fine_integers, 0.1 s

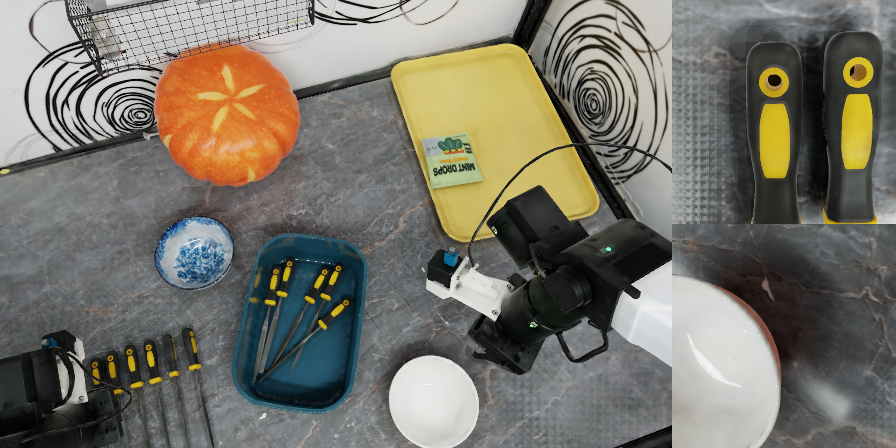R 220 -213 121, -1 31 -95, 55 -79 -26, 25. L 311 287 17, 30 0 -95, -2 -100 0, 6. Camera 148 -3 754, 41 -13 -90, -31 -95 0
22029,-21279,12098,-27155,-8239,-1130,2547,31140,28719,1675,31040,-236,4769,575

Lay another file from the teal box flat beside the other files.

22025,-21277,12110,-27154,-8241,-1135,2648,31164,28591,3183,31038,-211,4792,2100
